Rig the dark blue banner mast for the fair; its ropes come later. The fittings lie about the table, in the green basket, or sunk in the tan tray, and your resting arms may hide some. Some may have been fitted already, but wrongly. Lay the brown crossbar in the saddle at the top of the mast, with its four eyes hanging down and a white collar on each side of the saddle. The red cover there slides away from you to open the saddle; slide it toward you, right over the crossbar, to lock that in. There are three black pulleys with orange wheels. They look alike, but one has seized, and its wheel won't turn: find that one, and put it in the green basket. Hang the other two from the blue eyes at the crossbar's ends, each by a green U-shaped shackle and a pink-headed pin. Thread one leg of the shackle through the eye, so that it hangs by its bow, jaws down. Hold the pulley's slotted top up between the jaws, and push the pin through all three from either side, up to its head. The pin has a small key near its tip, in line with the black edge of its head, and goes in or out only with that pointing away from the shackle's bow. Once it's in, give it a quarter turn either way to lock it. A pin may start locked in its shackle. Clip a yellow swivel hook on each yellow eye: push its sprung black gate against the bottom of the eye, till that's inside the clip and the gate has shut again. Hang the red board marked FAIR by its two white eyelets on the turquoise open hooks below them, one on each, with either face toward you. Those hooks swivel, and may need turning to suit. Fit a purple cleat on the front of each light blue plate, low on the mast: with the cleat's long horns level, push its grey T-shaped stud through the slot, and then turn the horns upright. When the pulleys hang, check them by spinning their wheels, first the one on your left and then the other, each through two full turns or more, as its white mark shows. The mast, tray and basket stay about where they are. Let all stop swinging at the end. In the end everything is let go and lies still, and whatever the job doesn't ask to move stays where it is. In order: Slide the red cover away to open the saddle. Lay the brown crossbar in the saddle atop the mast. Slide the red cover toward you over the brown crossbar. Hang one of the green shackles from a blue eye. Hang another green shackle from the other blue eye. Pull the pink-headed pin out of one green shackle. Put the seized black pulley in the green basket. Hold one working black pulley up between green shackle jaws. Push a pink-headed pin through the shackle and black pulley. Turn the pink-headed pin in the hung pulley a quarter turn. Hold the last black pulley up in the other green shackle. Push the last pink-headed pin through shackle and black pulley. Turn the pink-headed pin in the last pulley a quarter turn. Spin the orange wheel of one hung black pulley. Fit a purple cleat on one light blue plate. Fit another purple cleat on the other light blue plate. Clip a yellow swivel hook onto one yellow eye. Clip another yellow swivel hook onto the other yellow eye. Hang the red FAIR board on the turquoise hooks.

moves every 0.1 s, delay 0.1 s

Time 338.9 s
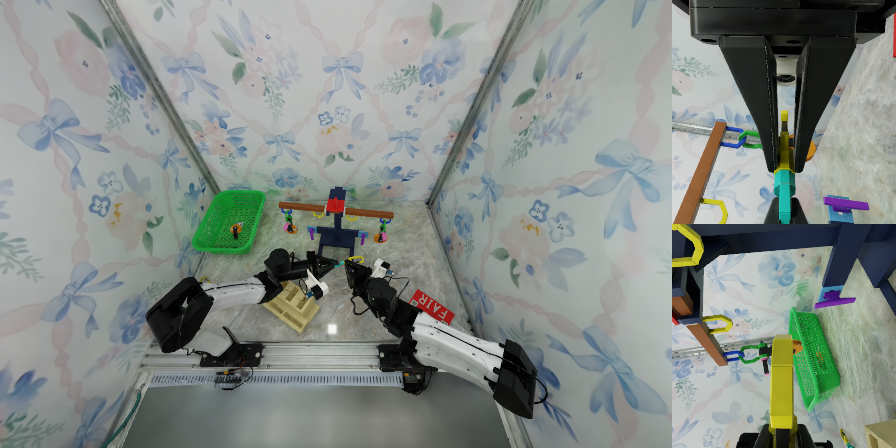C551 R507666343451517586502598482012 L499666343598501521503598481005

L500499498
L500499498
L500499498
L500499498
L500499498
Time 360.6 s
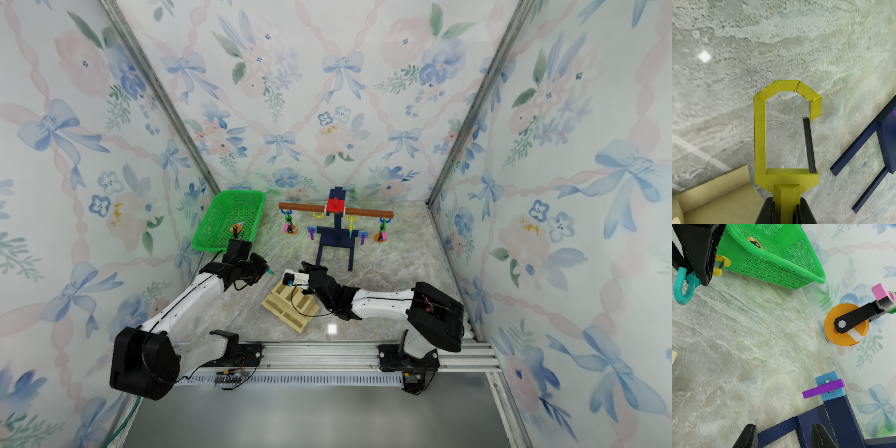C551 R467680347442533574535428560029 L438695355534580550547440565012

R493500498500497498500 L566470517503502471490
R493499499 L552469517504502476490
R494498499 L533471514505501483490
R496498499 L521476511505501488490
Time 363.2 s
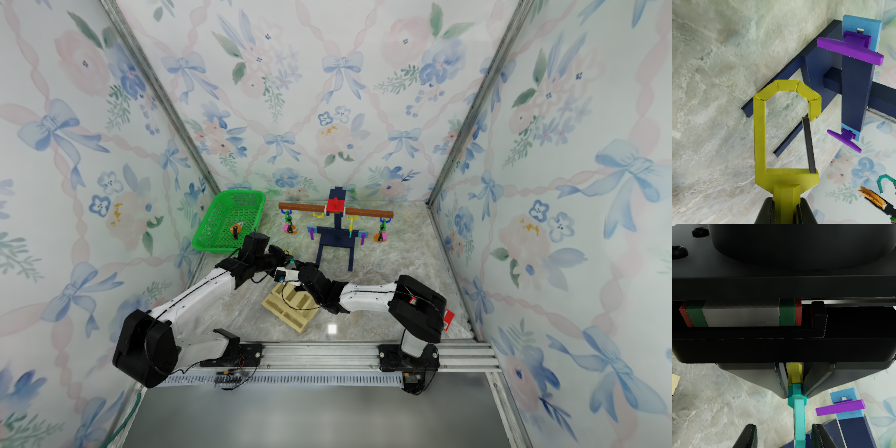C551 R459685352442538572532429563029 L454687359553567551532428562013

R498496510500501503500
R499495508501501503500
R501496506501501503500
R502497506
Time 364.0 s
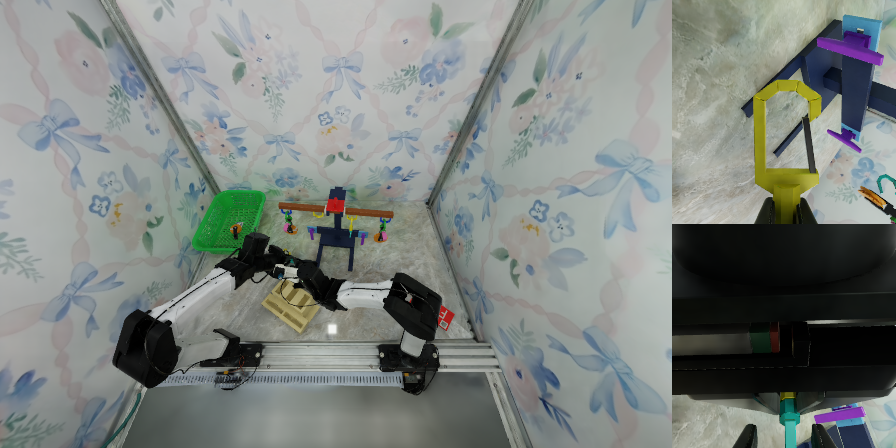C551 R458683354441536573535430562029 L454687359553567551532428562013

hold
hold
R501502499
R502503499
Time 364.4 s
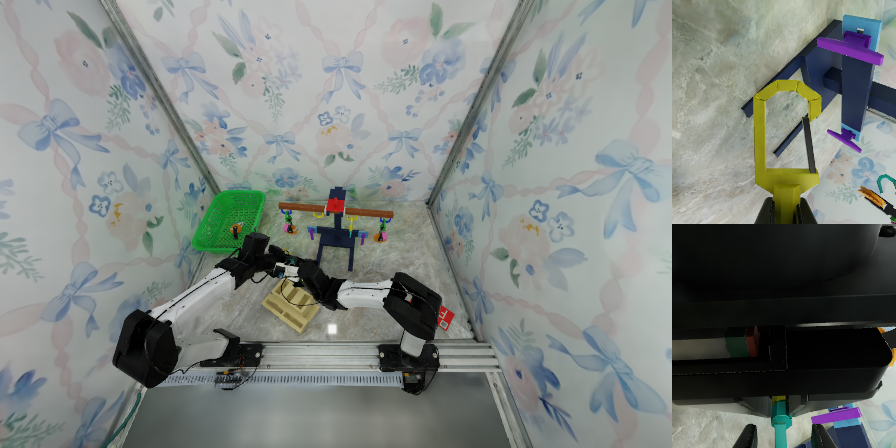C551 R458683354441535573535430562029 L454687359553567551532428562013

R502503499
R502503499
R502503499
R501502500
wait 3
R501501500499500500471
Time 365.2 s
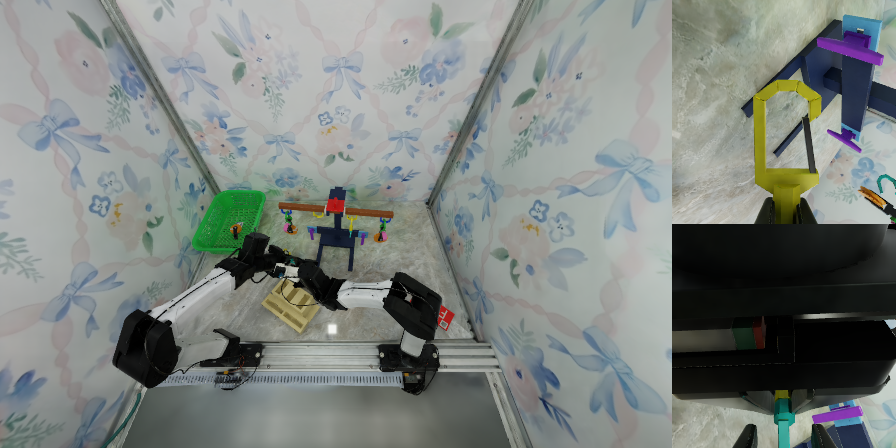C551 R458683354441535573535430562029 L454687359553567551532428562013

R501500500499500500471
R501500500499500500489
hold
hold
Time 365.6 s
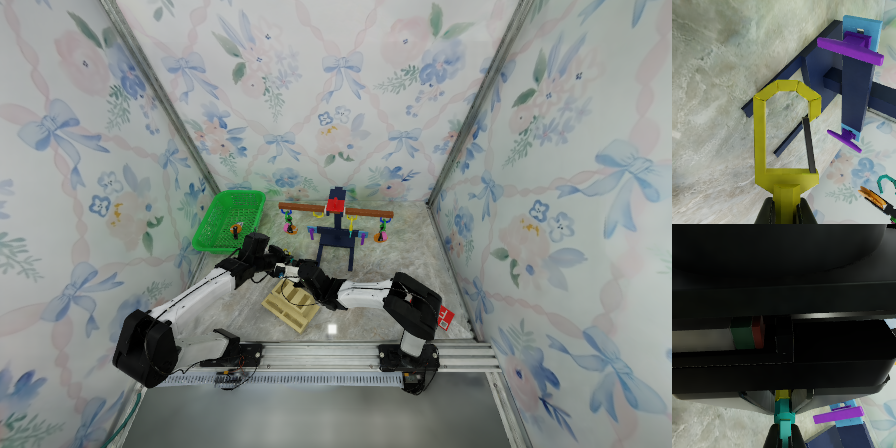C551 R458684354441535573535430563004 L454687359553568551532428562013

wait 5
L500500501500500500534
L500500501500500500534
L500500501500500500526
R498495500
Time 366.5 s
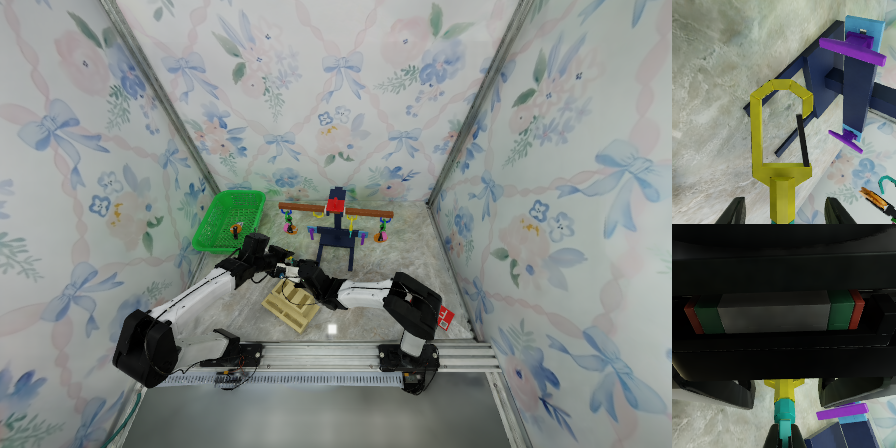C551 R459685354442538572534430563004 L454687359553568551532428562045

R497494499
R497494499
R497494499
R498494500
R498494500491506514497 L499500502499502499500
R498495501481512527497 L498500502499503498500
R498495501473517537497 L499501502498504497500
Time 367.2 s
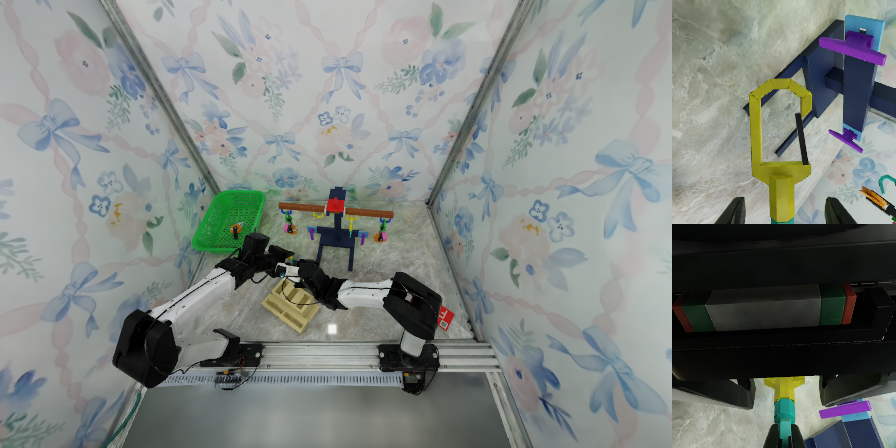C551 R459685354442537572542438566004 L454688359554568551532428562045

R499495501468519542497 L500501502497505497500
R499496501466521544497 L502501501497506496500
R499497501464521545497 L502499501497507496500
R499497500464521546497 L503497502498507495500
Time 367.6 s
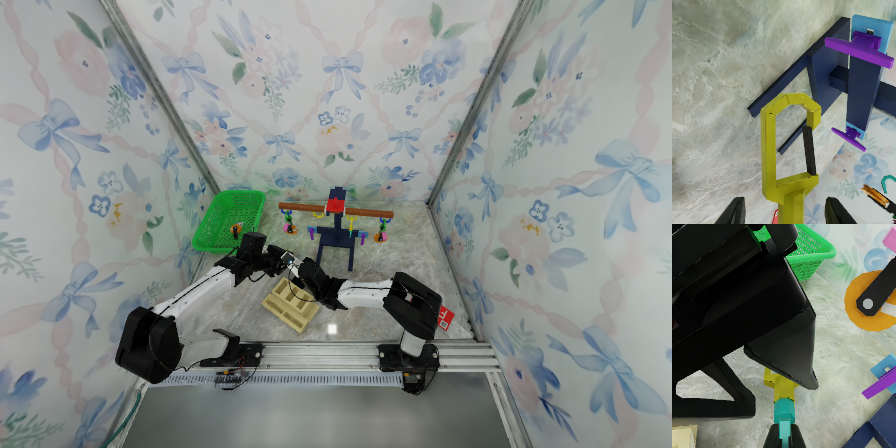C551 R459685354442537572575489566004 L453689360557567547532429563045

R499497501464522546497 L503496502498507495500
R499497500464521546497 L503497501498507495500
R499498501465521544497 L503497501497507495500
R500498501472517536497 L504496501498506496500
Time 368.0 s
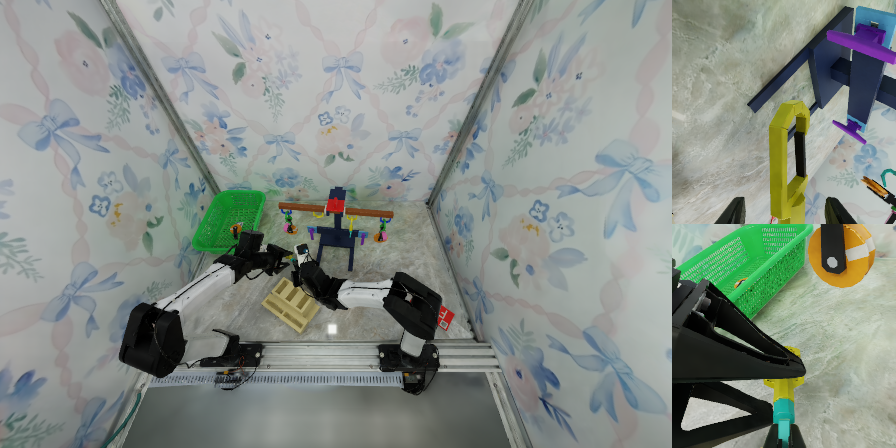C551 R459685354442537572581536547004 L452689360561566543533429563045

R499498501478513528497 L504496500498505497500
R500498501487508518497 L504496499499503498500
R500498501493505510497 L503496500
R499499500497503505497 L502497501
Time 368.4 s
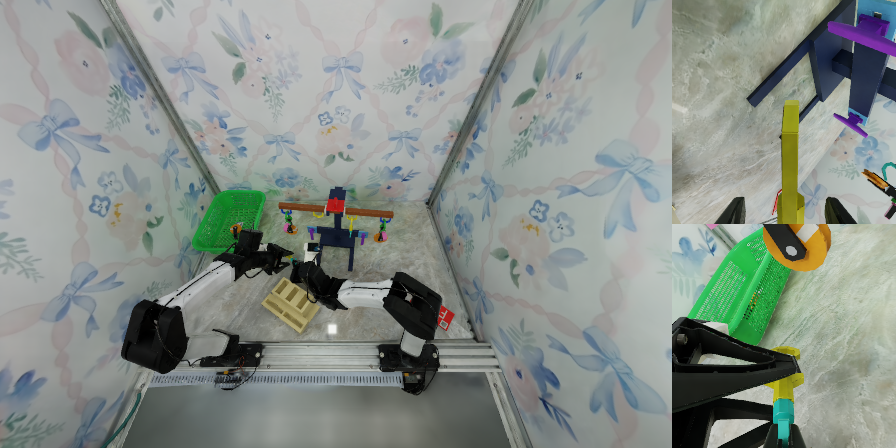C551 R458684354441536572574561529004 L453689360563566541534429562045

L502496501
L501497500
hold
hold
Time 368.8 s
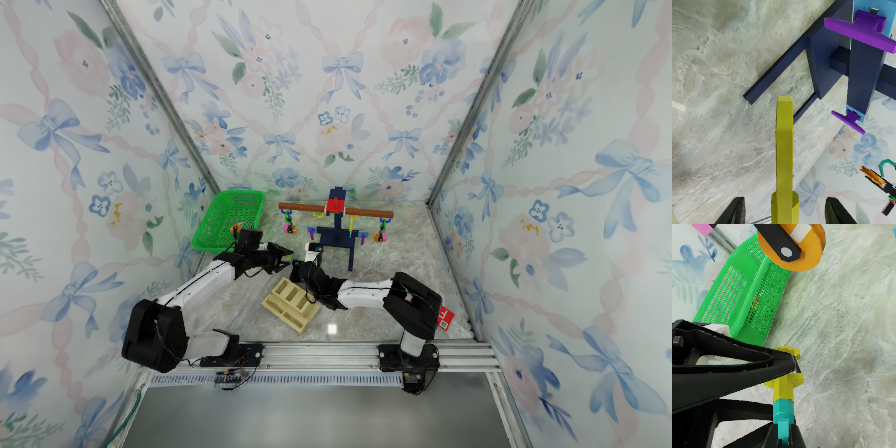C551 R458684354441536573573563528004 L453688360564565540533429562045

hold
hold
hold
hold
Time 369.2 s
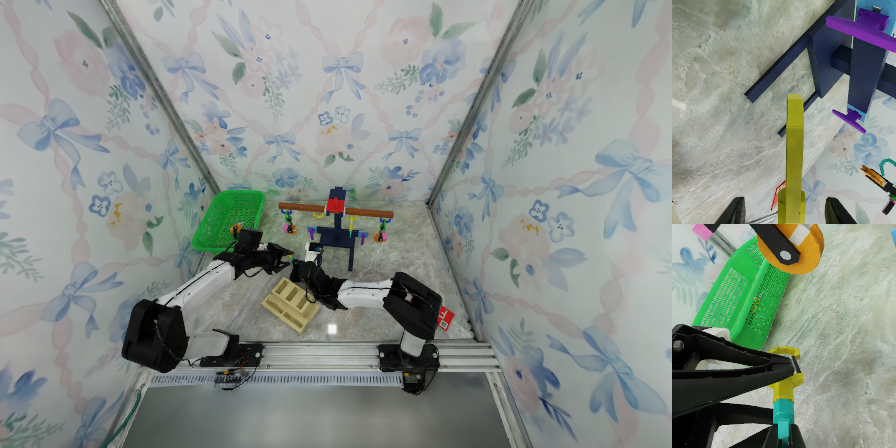C551 R459684355442535573573563528004 L453688360564565540533429563045

hold
hold
hold
L501500502501500500491
L502500503501500500491
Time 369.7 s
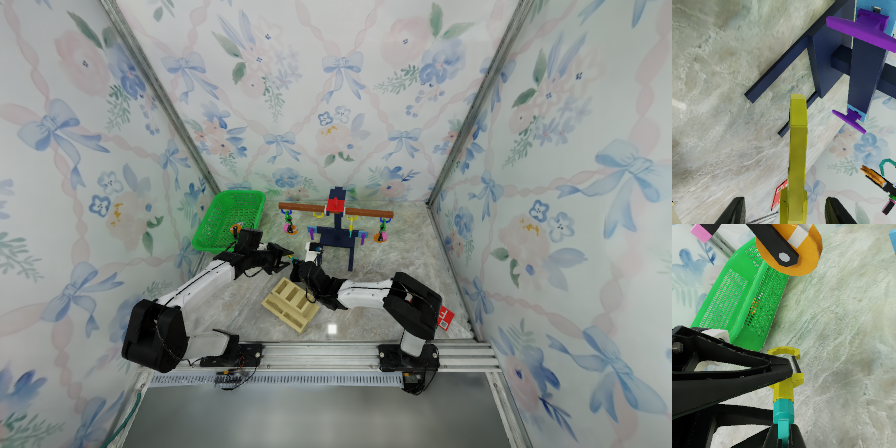C551 R459684355442535573573563527004 L453688360564566539533430563040

L503500503501501500486
L505499503502501500491
L504498502502501499472
L503498502502501499476
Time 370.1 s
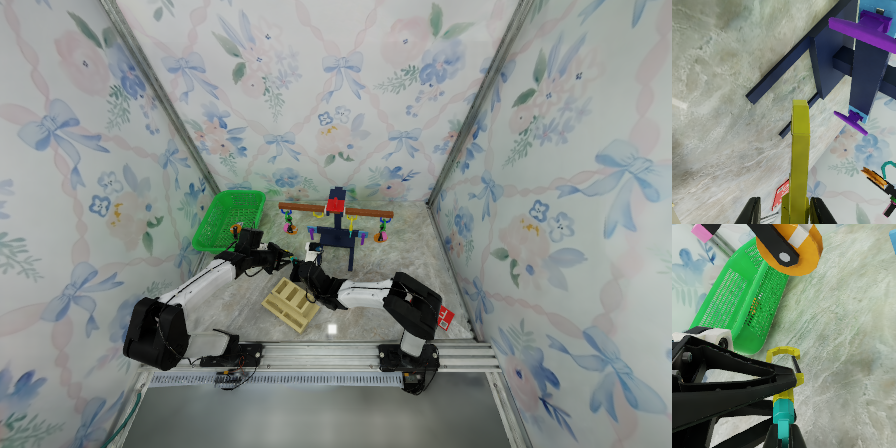C551 R459684355442536573573562528004 L453689361564566539533430563016

L503499502502501500489
L502500501501500500494
L502500501501500499493
L502500501501500500493
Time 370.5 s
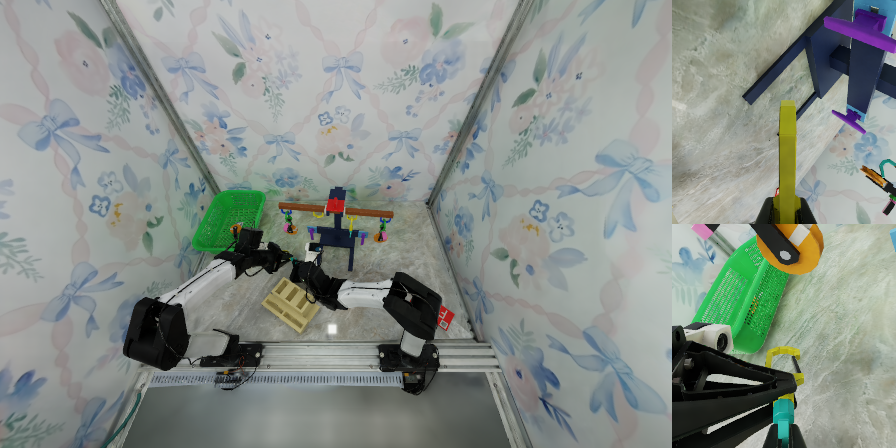C551 R459684355442536573573562528004 L454688361565565540534429562012

L502500501
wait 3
R499500500499499500508
hold
hold
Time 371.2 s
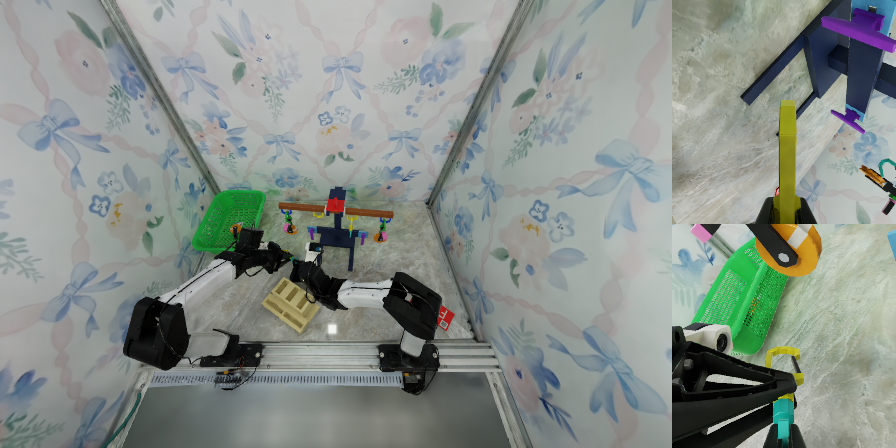C551 R459684355443535574574562527004 L454688362565565540534428561012

hold
R499501498 L500501498
R499501499510493487500 L500501498
R500501500520488474500 L500501498
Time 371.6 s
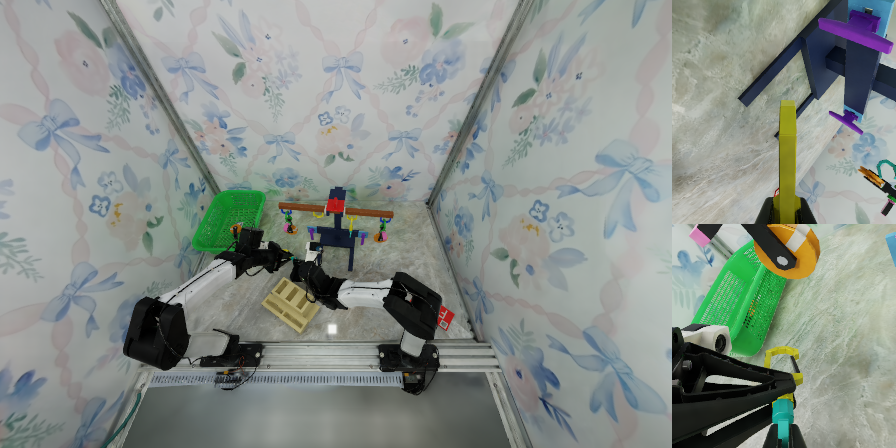C551 R459684355443535574576557531005 L454688362565565541534428561012

R500501500529483464500 L500501498
R500501500533481458500 L500501498
R501501500536480455500 L500501498
R501501501537479454500 L500501498
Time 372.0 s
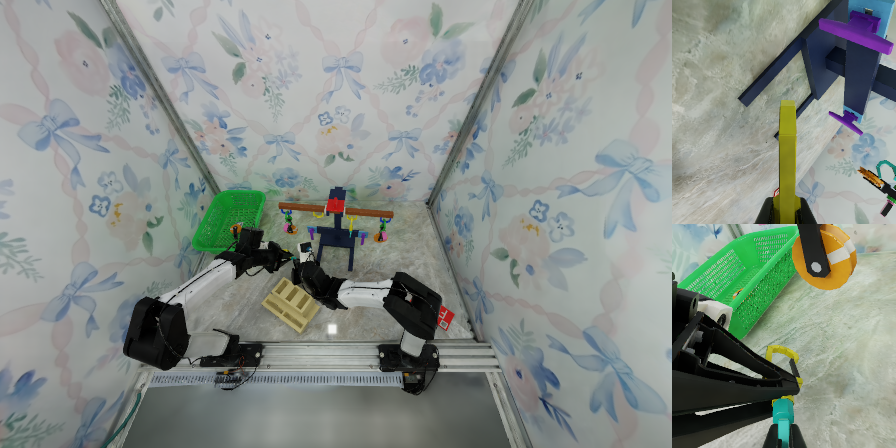C551 R459683355443535574581513557005 L454688362564565541533428561012

R501501501537479453500 L500501498
R501501501537479453500 L500501498
R502501501537480454500 L500501498
R502501501536480455500 L500501498
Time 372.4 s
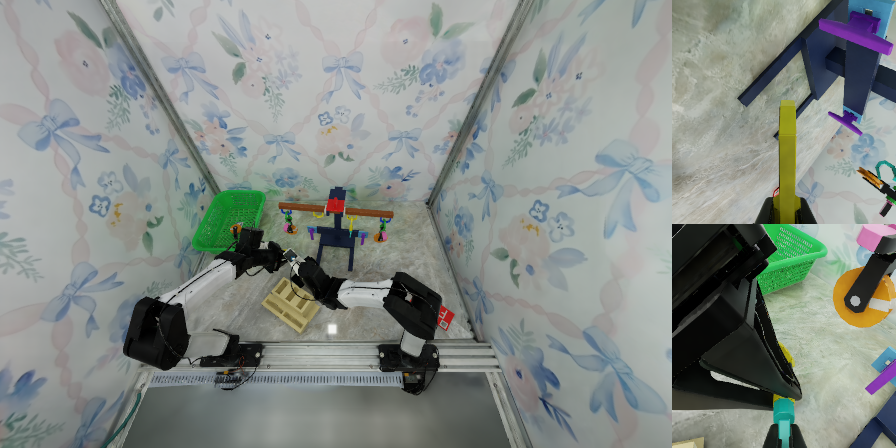C551 R459683355442535574565465567005 L454688362564565541533428561012

R502501501529484464500 L500501498
R502501501522488472500 L500501498
R502501502514493483500 L500501498
R502501502508496490500 L500501498
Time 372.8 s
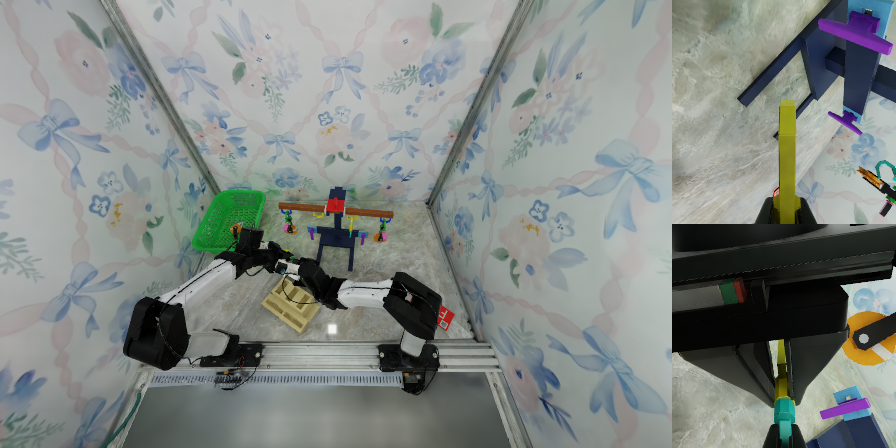C551 R458683355442535574538431562005 L454688362564565541533428561012

R502501502504499495500 L500501498
R502501502502500498500 L500501498
R503500502501501499524 L500501498
R503500502501501500524 L500501498
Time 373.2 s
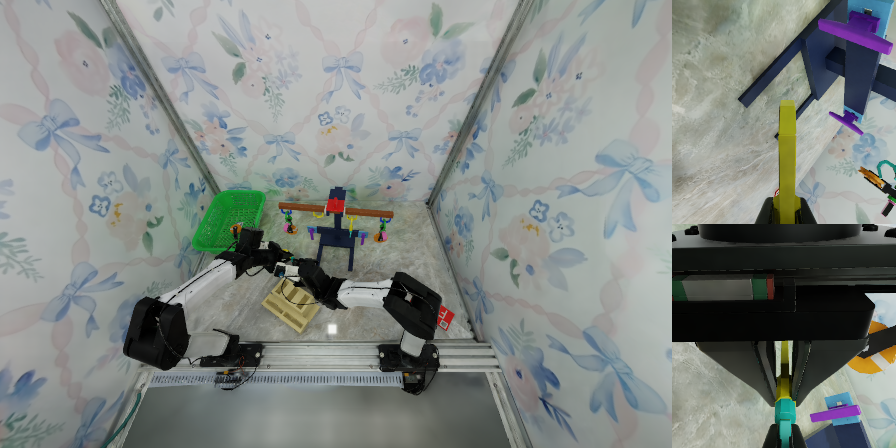C551 R458684355442535573534429561014 L454688361565565540535428560012

R502500501500501500514
R502501501 L498498503
R502501500 L497497504
R502501500 L498497504
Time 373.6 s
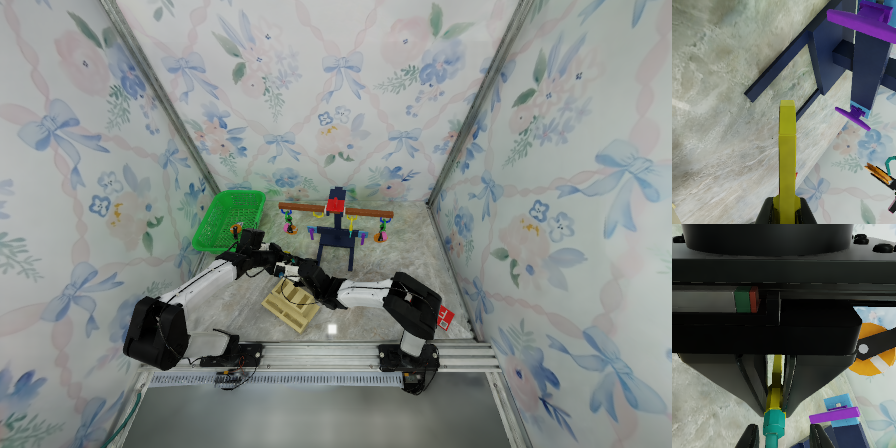C551 R458683355442535573534429561027 L455689360565565539535429561012

R509496488 L498497504
R517491477 L499497503
R523489473 L499497503
R524487473 L499497503
R518492484 L499497503
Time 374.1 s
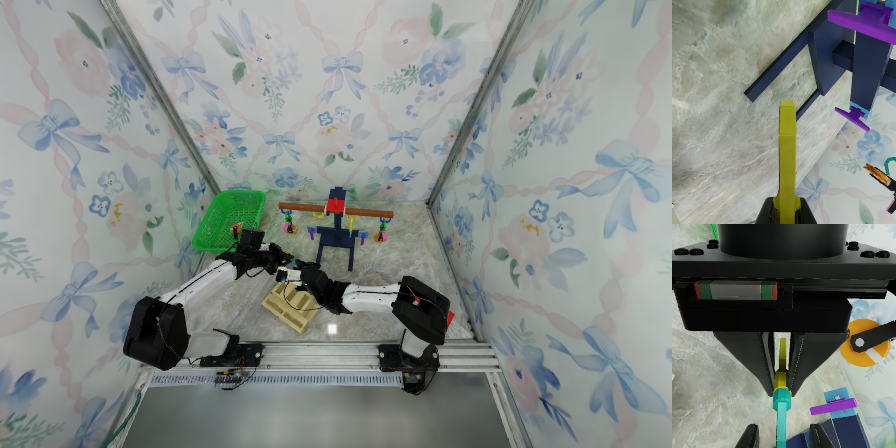C551 R462679348440533573535429561027 L455689360565565539535429562012

R513502492 L499497503
R510508495498502497500 L499497503
R509509496498501497500 L500497503
R508508496498501497500 L500497502
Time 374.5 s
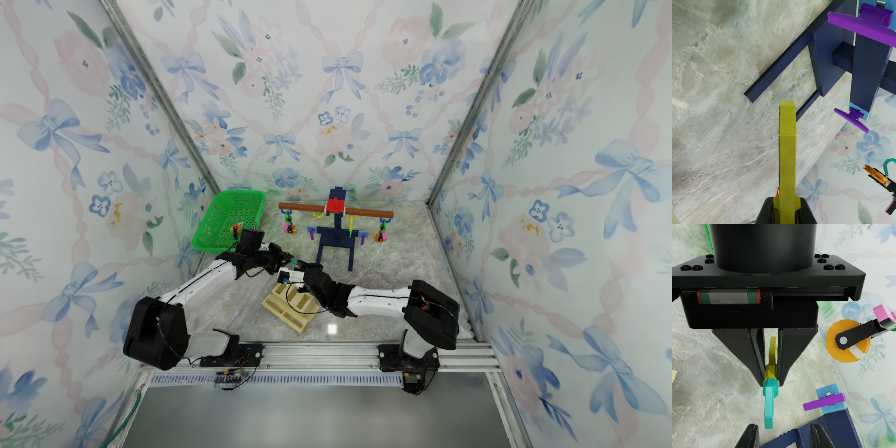C551 R463678348441533573535429560027 L454689360565565539534429562012

R508507496 L500497502
R507504496 L500498502
R504500497 L500498502
R502498499 L500498501
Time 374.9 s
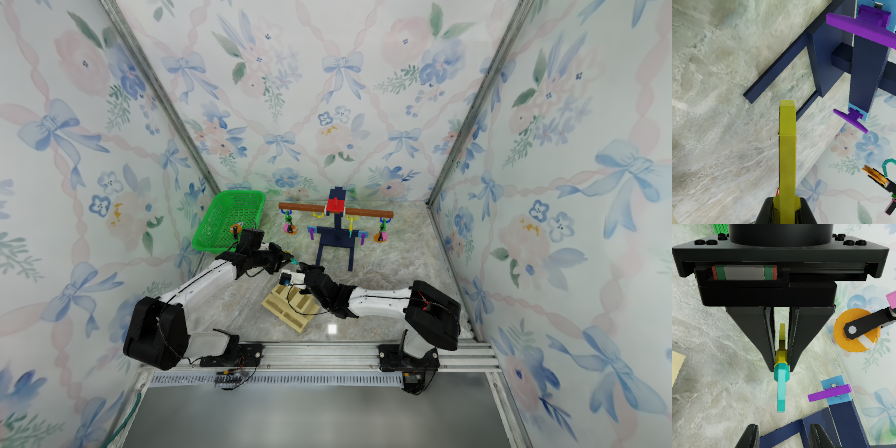C551 R465680347442536573534429561027 L454689361565565539534429561012

hold
hold
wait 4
R524506496498506492500 L504495497511504507490
R549513493496512484500 L507490494522507514490
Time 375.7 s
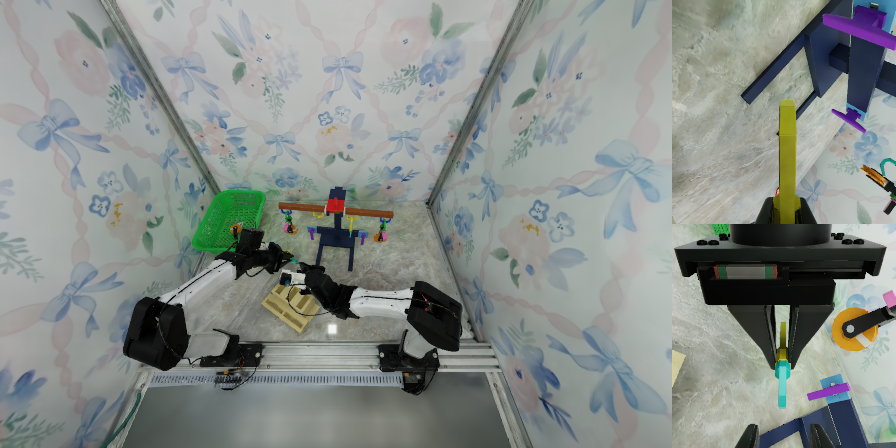C551 R468680346445538574534428561027 L455687361564565542536427557012

R571518490492517477506 L511487491532510519490
R580522491490520474506 L511491488535510522490
R584530490486521471511 L507497492536507524490
R588537488483522470508 L506497497538505525490
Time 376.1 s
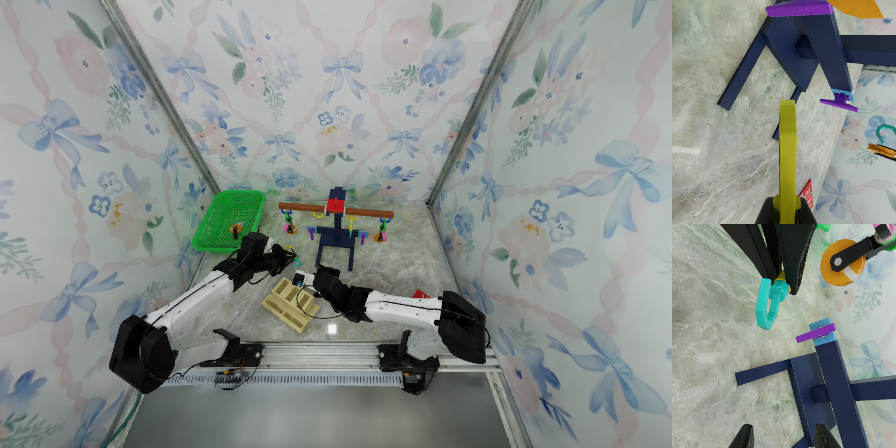C551 R489682342466553578530428562038 L460681356559558556555420523012

R591538486480521470515 L507493505541503526490
R592533486479521472511 L508489512543501526490
R592528486477520475516 L509486518544498526490
R590525484476520478511 L509483521545496526490
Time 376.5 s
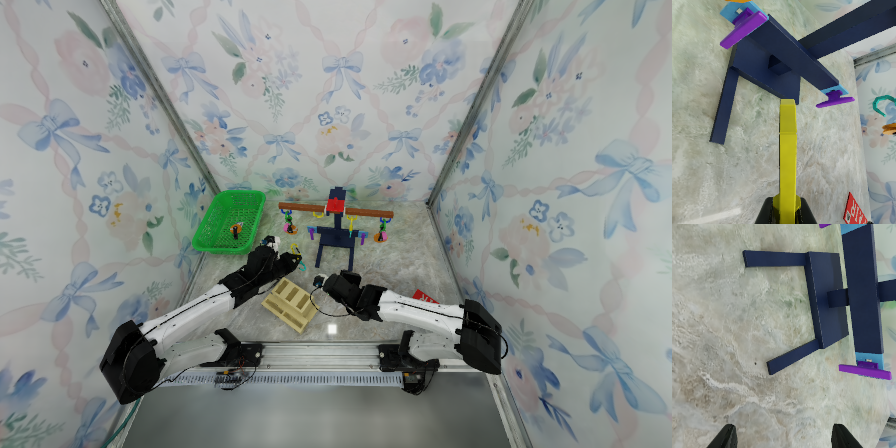C551 R515691340498571570527433569058 L466677357551543574573433489012

R588523481474518482516 L511482522545493527490
R585523478472516485511 L512480522545490527490
R583524475470515489516 L514476521544486527490
R581527472467512490511 L513471520544482526490
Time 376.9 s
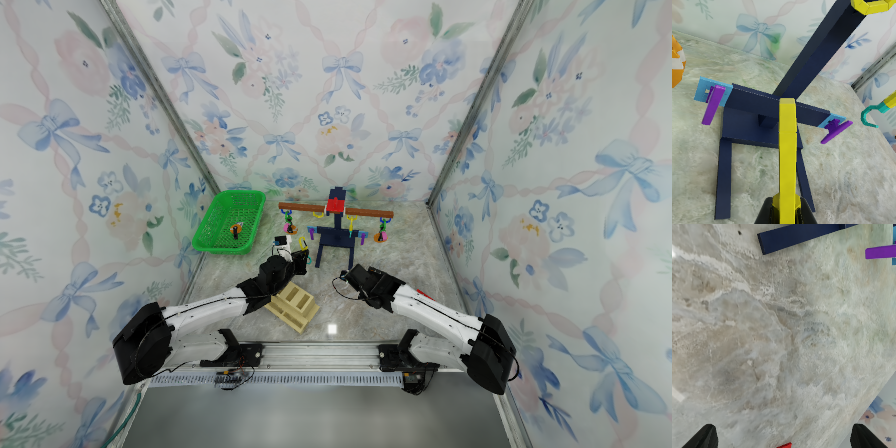C551 R539694338519582554537443573076 L472674362542524588586459470012

R577528470465510494516 L513468519541478524490
R573527470465508498511 L513462518538474522490
R569526470466506503506 L509460515530476516490
R566525471467504507500 L503463510523479511490
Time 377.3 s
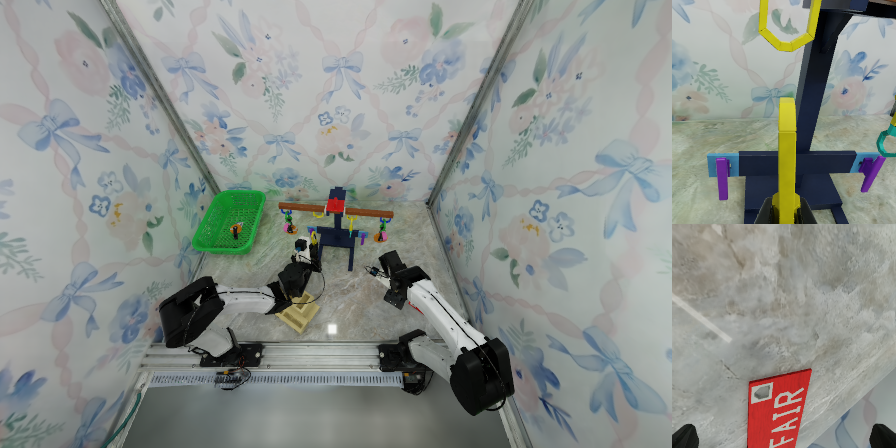C551 R567700332531592524554462575091 L481669368523498597597493477012

R560525473468503511500 L494476504514485506490
R555521478471502514500 L493490501507491504490
R539512488480498514500 L496502498502496504490
R526506494486496512500 L500507498500498504490
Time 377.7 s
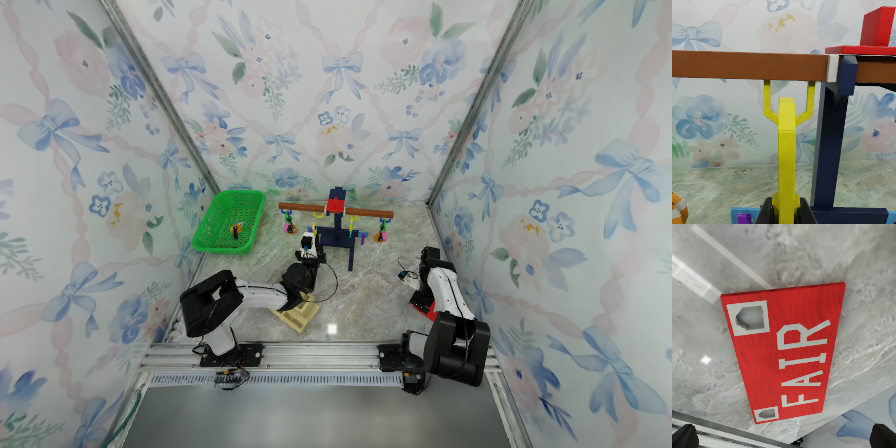C551 R591708324524597491569490572091 L478660370510486598599497489012

R508503496492493510500 L502509504499499503490
R499502498495494508500 L503510510499500503490
R495501497496495507500 L505510514499500503490
R495501497496497506500 L505509517499501503490
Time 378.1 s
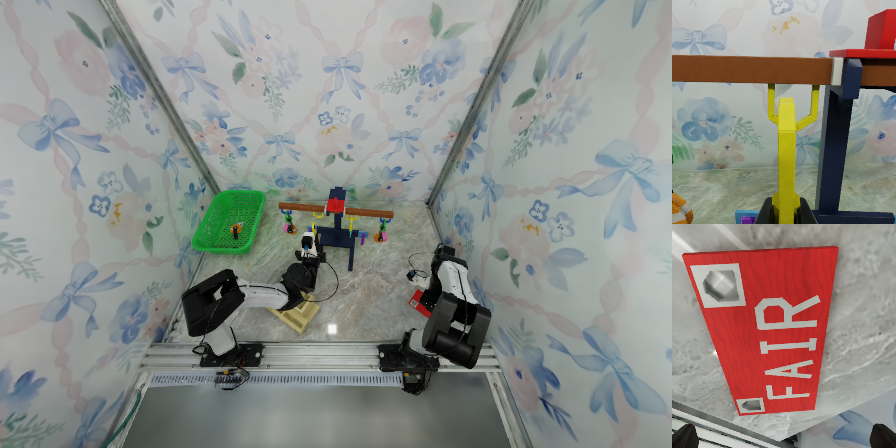C551 R593708325521597490566493575091 L478660371509486599600498491012

R495501497496498505500 L506508517499502503490
R495501497496498505500 L507509517499503503490
R496501496497499505500 L509510514498503503490
R497500496497499504500 L509512511497504504490
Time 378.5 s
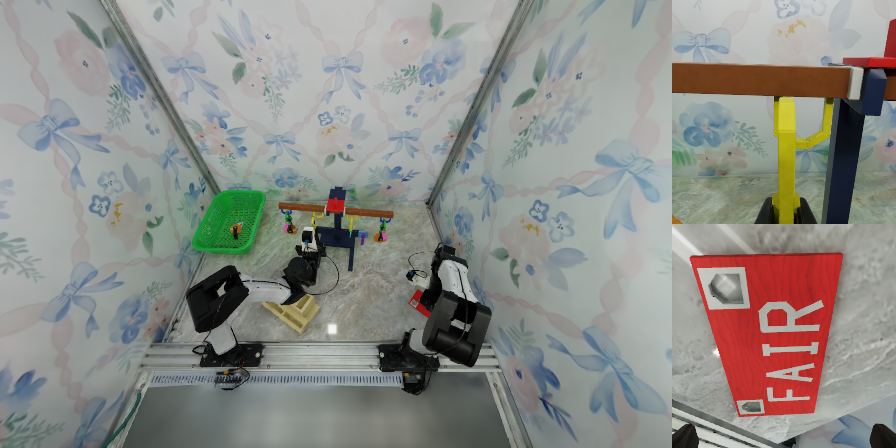C551 R592708325519598489565496576091 L478659376507484598600497492012

R498500496 L509513507497504504490
R498500498 L507513504497503503490
L507513503497503503490
L507513503498503503490
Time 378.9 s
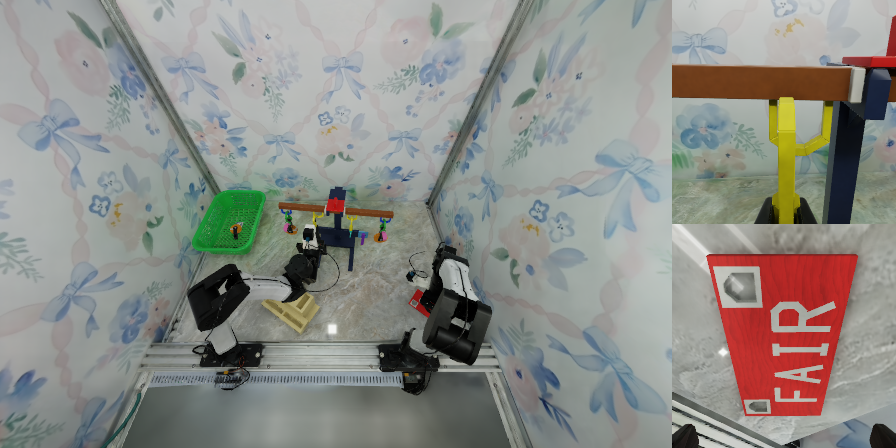C551 R591708324517598487564499576091 L478659377508485598600498492013

L507513503498503503490
L506512503498502502490
L504509502498502502490
L503505501
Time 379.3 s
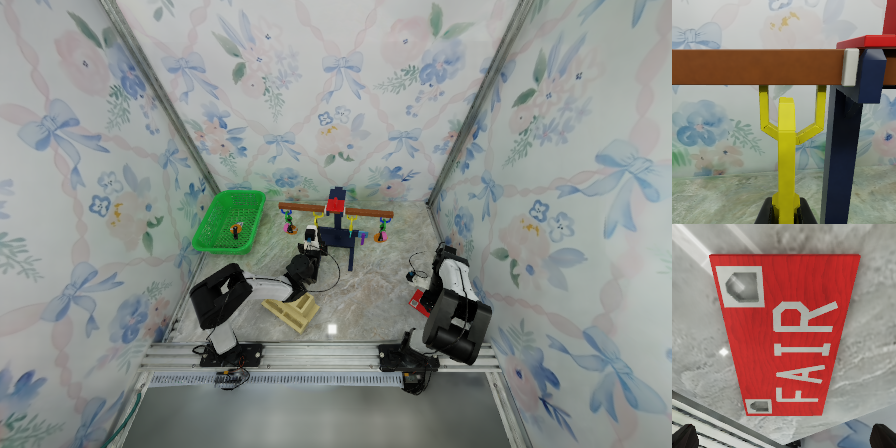C551 R591708324516598487564500576091 L480662378510487599599501490012

L501502500
hold
hold
hold
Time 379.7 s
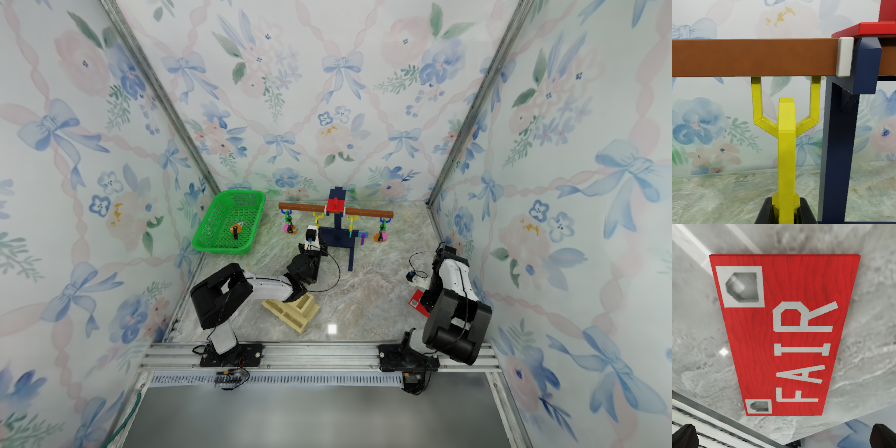C551 R591708324516598487564500576091 L480662378511487599599501489013

hold
L500500503
L500500506
L500500506
L501500507
L502501507
L503501507
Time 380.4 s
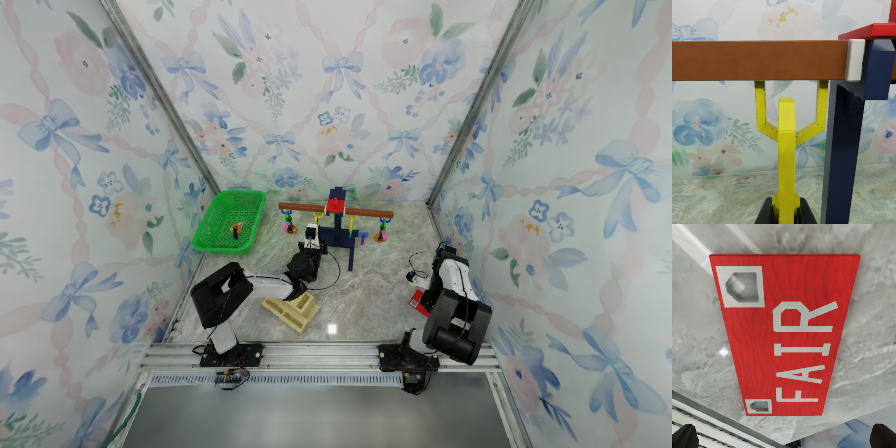C551 R591708324516598487564500576091 L480662380510487599599501490013

L503502508
L503502508
L502501507
L502501508
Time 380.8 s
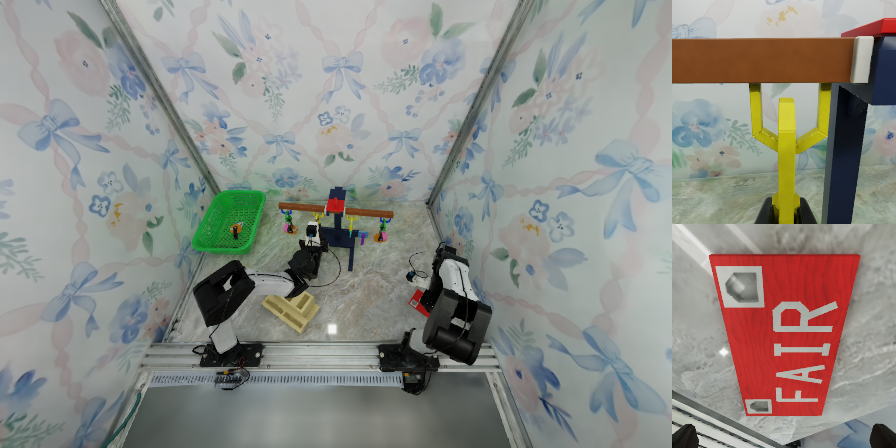C551 R591708324517598487564499576091 L480662383510487599599501490013

L502501508
L502501509
L502502508
L502503508
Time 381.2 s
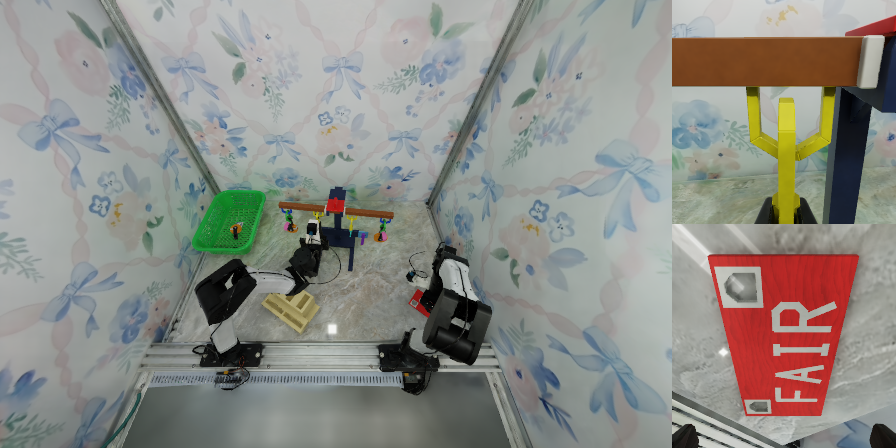C551 R591708324517598487564499576091 L481662385511487599599501489013

L502505507
L501506506
L501507505
L500506503
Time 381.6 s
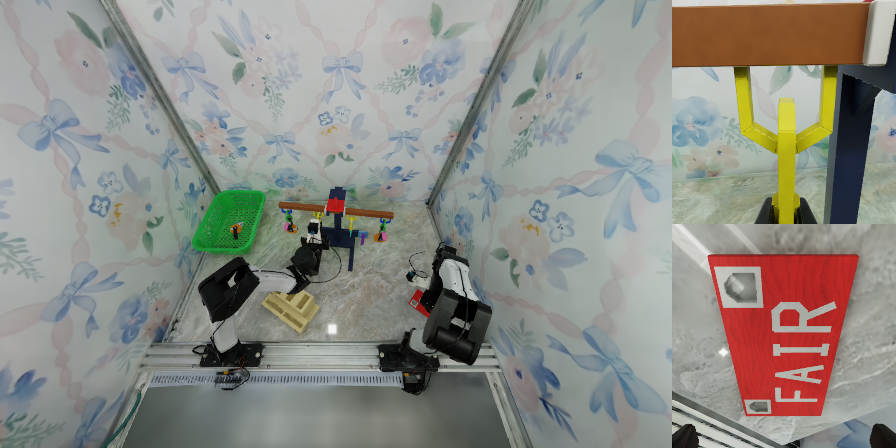C551 R591708324517598487564499576091 L481665386511489599599502489013

L500503502
L500498501502500497490
L500496500503500497490
L500496500502500497490
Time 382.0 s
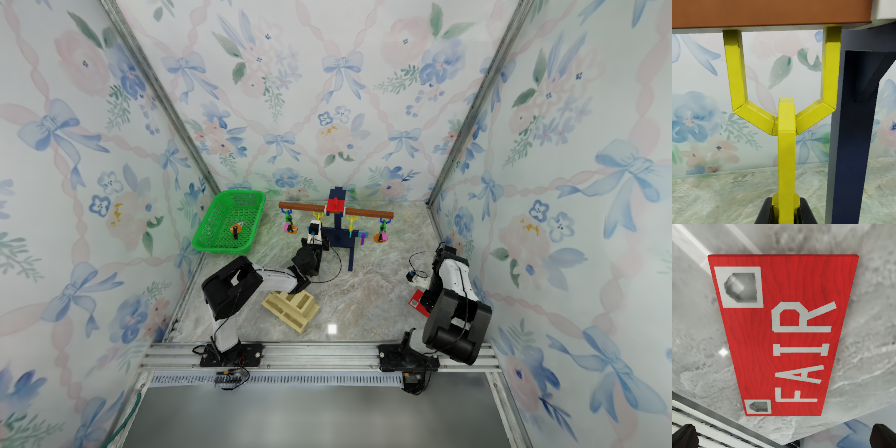C551 R591708324517598487564499576091 L481667387511489599599502489013

L499496500502500498490
L499496500
L499496500
L499497500
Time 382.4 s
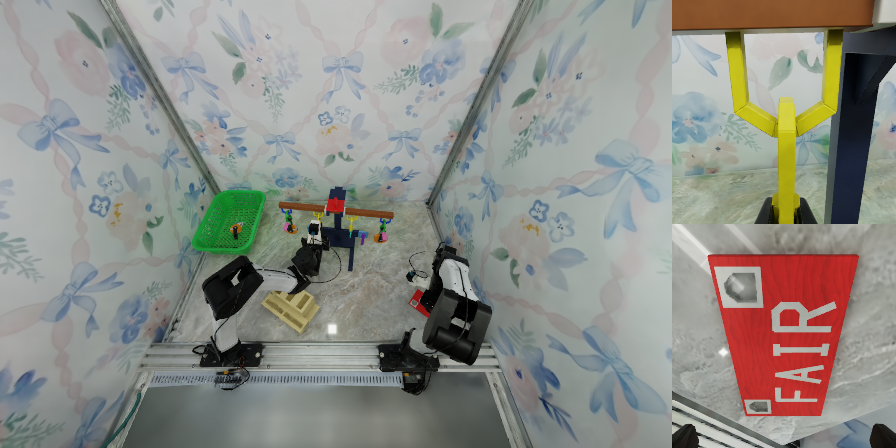C551 R591708324517598487564499576091 L481667387511488599599501489013

hold
hold
hold
R501511499 L500501500500500500522
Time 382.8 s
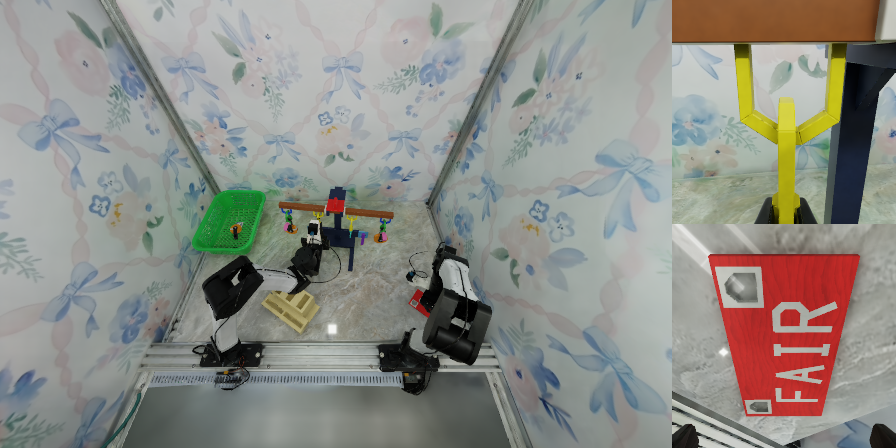C551 R591708324517598487564499576091 L481666387511487599599500489013

R503522498 L501501500500500500522
R504529497 L501502490500500500518
R506529500 L501504481
R508524503503500499500 L498509471497500501500
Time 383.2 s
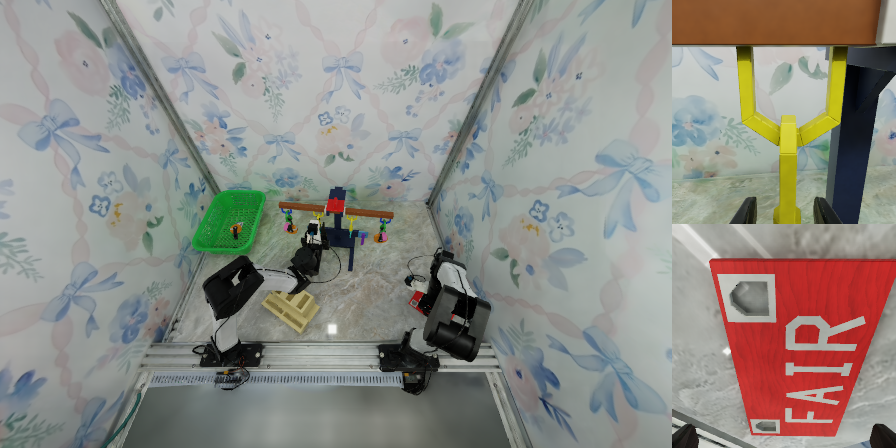C551 R591717321515598484565502576091 L481667385511487598599500488033

R509521505503500498500 L495512464495500502500
R508517505503500498500 L492509461494499501500
R507513504 L489504461494497499500
R506507504 L489504469495497499500
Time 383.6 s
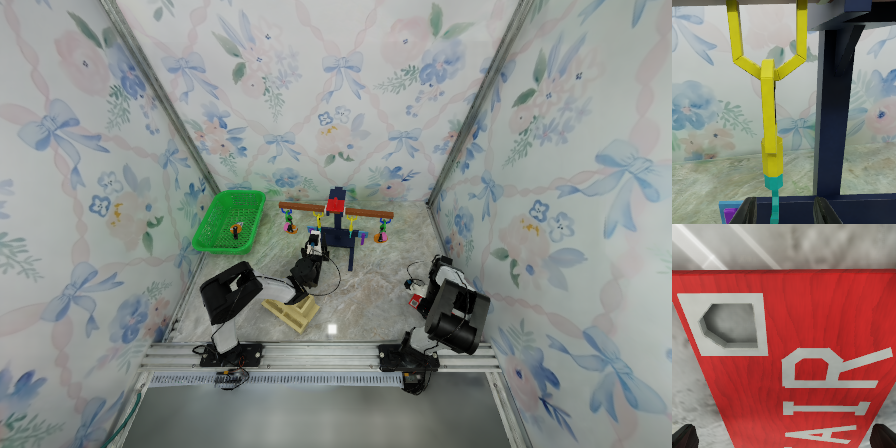C551 R592723322516598486565500576091 L482670373514492599599501486033

R505503503 L490507477495497500500
R503502502 L490506487496496501500
R502502500 L491504492497497501500
R502502499 L493501494498498500500
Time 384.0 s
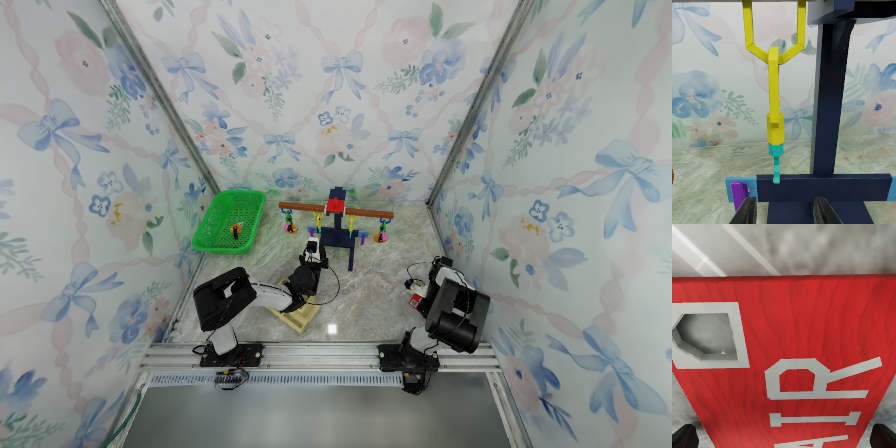C551 R593723323517598488565498576091 L481672370512494599599501488033

R501501499 L493500494
L494499495
L494499494
L496498495
